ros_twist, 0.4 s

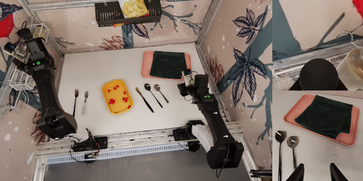R 269 -285 152, 75 16 -65, 21 -98 0, 41. L 335 538 386, 29 89 -35, 95 -31 0, 41. Camera -170 25 945, 47 -3 -88, -10 -99 -2

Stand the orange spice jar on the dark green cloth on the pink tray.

right_twist: {linear: {x: 0.000, y: 0.000, z: 0.000}, angular: {x: 0.00, y: 0.00, z: 0.00}}
right_gripper: {position: 0.042}
left_twist: {linear: {x: -0.004, y: -0.003, z: 0.064}, angular: {x: 0.00, y: 0.01, z: -0.05}}
left_gripper: {position: 0.000}
